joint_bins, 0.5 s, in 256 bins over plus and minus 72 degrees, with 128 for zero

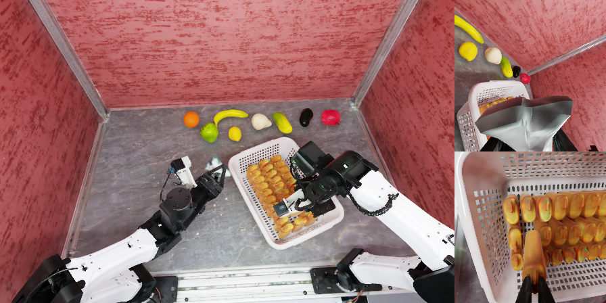R joints 35 71 70 -80 -1 -76, 177 -177 178, 11 11 -99, 93 35 14, 5. L joints -46 63 24 34 -12 -63, 276 62 224, 82 -57 -9, -21 -44 87, 41. Camera -107 44 890, 56 -1 -83, -5 -100 -2

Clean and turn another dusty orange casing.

128 139 120 138 127 127 0 128 128 128 128 128 128 84
